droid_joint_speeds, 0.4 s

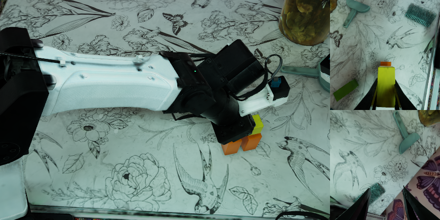R joints -9 62 48 -54 3 -56, 236 -350 130, 37 -11 -92, 66 -67 34, 64. L joints -63 108 77 -25 7 9, 204 -127 102, 16 -56 -82, -96 -28 0, 29. Camera -133 16 689, 53 3 -85, 5 -100 0

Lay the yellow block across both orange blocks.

[0.00, 0.00, 0.00, 0.01, 0.00, 0.00, 0.32, 0.01, 0.00, -0.01, 0.01, 0.00, 0.00, 0.81]
